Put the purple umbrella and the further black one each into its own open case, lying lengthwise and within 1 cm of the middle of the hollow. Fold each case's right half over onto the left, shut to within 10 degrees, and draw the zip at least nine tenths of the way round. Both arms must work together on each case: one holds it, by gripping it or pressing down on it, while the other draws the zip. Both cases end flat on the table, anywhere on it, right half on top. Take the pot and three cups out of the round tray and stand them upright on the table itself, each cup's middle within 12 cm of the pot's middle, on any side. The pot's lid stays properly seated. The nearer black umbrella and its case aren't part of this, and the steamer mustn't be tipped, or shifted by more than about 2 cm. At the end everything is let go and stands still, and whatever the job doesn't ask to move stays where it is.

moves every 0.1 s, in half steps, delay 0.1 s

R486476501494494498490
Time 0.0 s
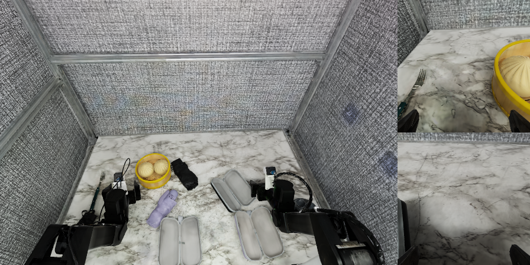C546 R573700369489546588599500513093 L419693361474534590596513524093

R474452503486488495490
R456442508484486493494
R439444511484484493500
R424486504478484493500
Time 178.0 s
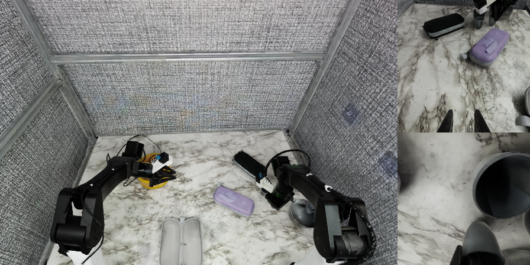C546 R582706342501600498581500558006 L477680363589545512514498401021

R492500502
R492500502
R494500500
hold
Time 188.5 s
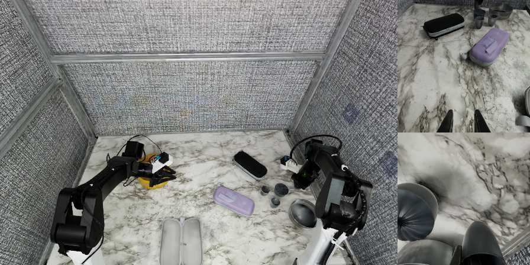C546 R612702362499600500582501557006 L477680363589545512514498401021

R500532506
R500528506
R500522506
R502516506
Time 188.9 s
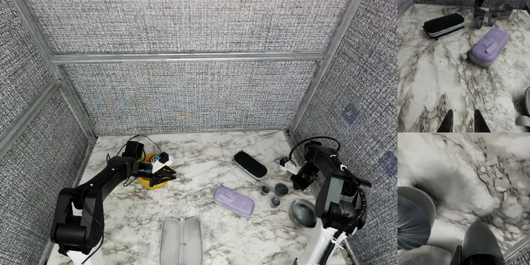C546 R612705362499600500582501557006 L477680363589545512514498401021

R500514504
R500514504
R500514504
R500512502
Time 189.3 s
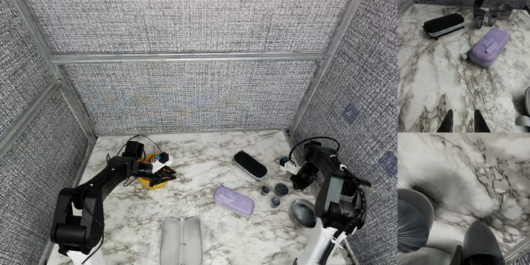C546 R612706362499600500582501558006 L477680363589545512514498401021

R502506502
R504500502
R504500502
R504500502
R504500502
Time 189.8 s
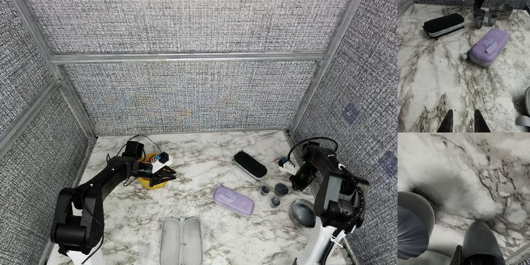C546 R611707362499600499581501558006 L477680363589545512514498401021

R504500502
R504500502
R504500502
hold
R502500502500500500517
R502500500500500500517
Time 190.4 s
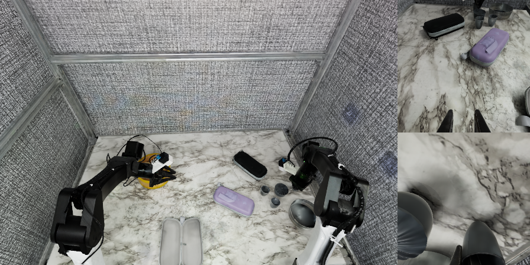C546 R612707362500600499581501558008 L477680363589545512514498401021

R500500500500500500513
R500494500
R500494500
R500494500
R500468500
R500440500
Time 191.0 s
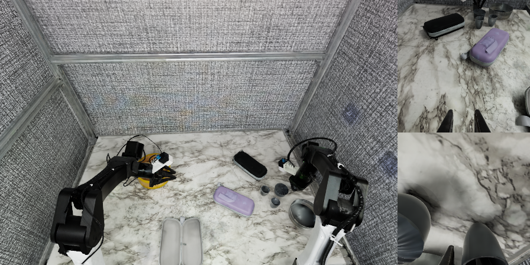C546 R612708362500600498581501558022 L477680363589545512514498401021

R496412504
R492398504
R482384509
R469378513
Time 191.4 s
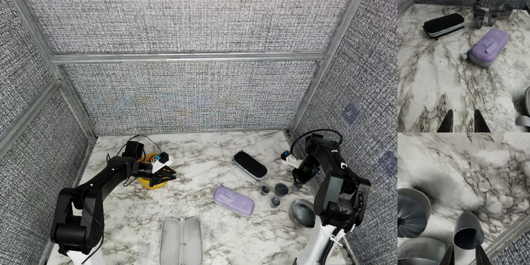C546 R613696366501600502582498558022 L477680363589545512514498401021

R470416503492500504500
R475472483486500505500
R484516465478502507500
R489524471482502507500
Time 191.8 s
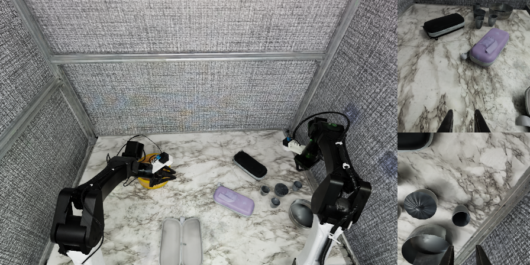C546 R610680371502600506581495558022 L477680363589545512514498401021

R493518482488502505500
R495510488492500504500
R494508490494500504500
R496508494
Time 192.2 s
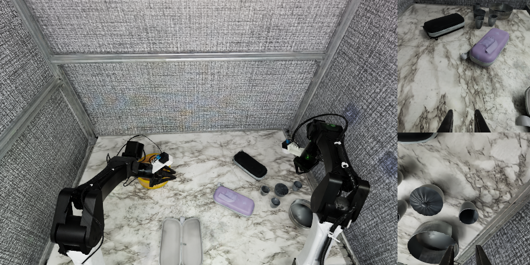C546 R610682368501600500581499558022 L477680363589545512514498401021

R496506498
R498504498
hold
hold
hold
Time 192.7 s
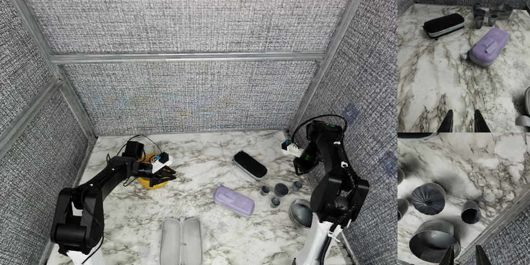C546 R609683367500600498581501558022 L477680363589545512514498401021

hold
hold
hold
hold
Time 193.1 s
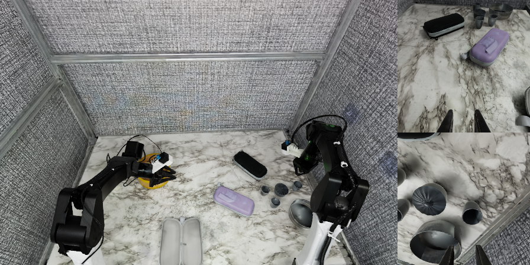C546 R609683367499600498581501558022 L477680363589545512514498401021

hold
hold
hold
hold
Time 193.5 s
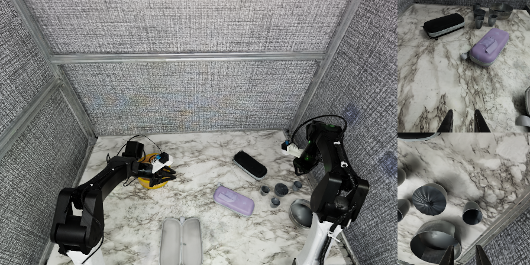C546 R609683367499600498581502558022 L477680363589545512514498401021

hold
hold
hold
hold
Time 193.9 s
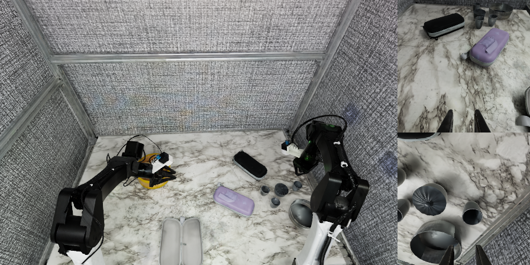C546 R609683367499600498581502558022 L477680363589545512514498401021

hold
hold
hold
hold
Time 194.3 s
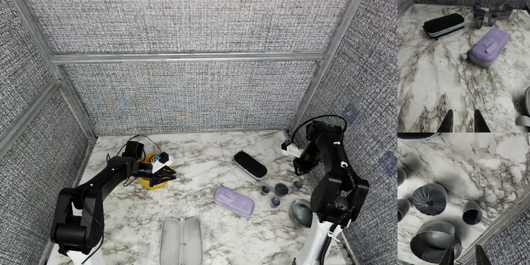C546 R609683367499600498581502558022 L477680363589545512514498401021

done
